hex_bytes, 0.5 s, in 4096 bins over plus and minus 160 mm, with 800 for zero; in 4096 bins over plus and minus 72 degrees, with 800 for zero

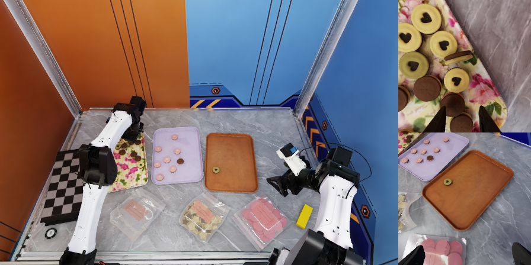R 268 689 401, -51 64 57, 75 1 66, 93. L -320 843 679, -27 93 24, 32 -14 93, 36. Camera 881, 0 77 64, 100 1 0

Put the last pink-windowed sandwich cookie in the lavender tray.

80080080080080080000D7FC7FC8038008028049B0
